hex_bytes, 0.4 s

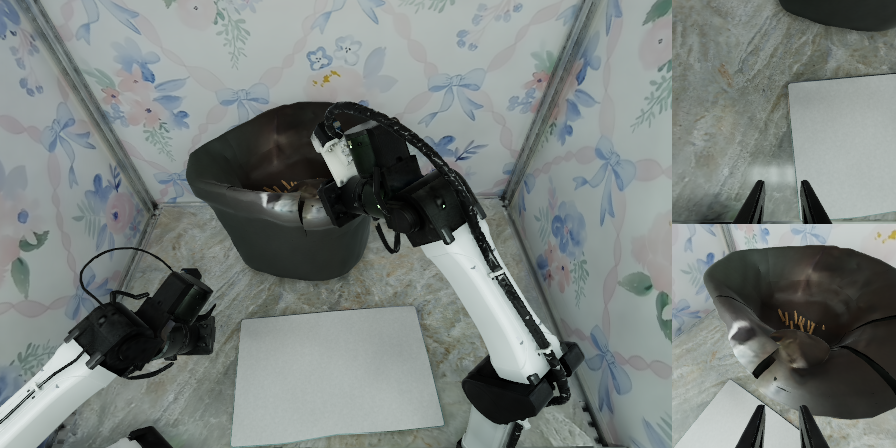R -30 437 460, -51 54 67, 80 -1 61, 24. L -288 671 320, 0 88 47, 100 0 -1, 25. Camera 876, -3 75 66, 100 4 0

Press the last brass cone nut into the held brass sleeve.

done
